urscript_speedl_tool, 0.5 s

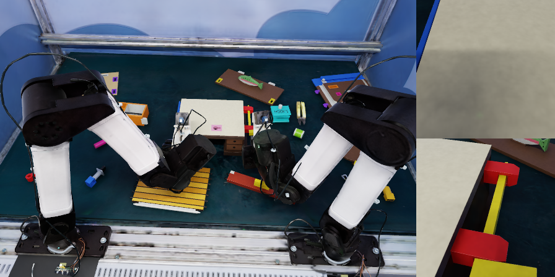R 126 630 572, -15 36 92, 98 -3 17, 0. L -61 647 575, 4 40 91, 100 0 -5, 50. Camera 686, 0 74 68, 100 0 0

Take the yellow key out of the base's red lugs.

speedl(in_tool([-0.001, 0.001, 0.000, -0.01, -0.01, -0.01]), a=5) # right
rq_move(255) # right
speedl(in_tool([0.000, -0.001, 0.000, 0.01, 0.00, 0.00]), a=5) # left
rq_move(236) # left
